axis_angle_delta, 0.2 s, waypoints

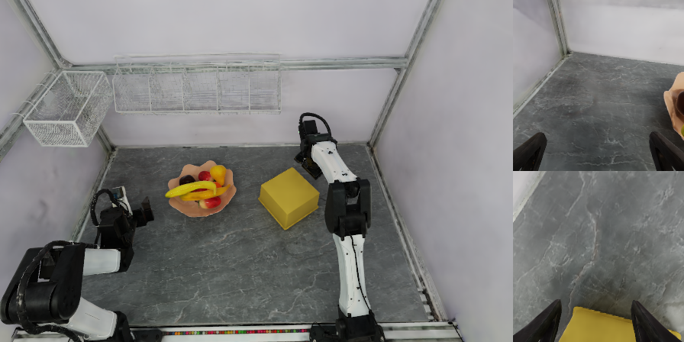R 554 -273 83, 37 -16 -91, -74 -65 -19, 67. L 392 353 111, 93 21 -31, 22 -98 0, 97. Camera -116 -58 892, 63 -1 -77, -2 -100 -1

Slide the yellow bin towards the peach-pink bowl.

right position: -0.8 0.2 -0.8; rotation: -0.14 0.96 -0.23 3.1; gripper: 6.6
left position: 0.0 0.0 0.0
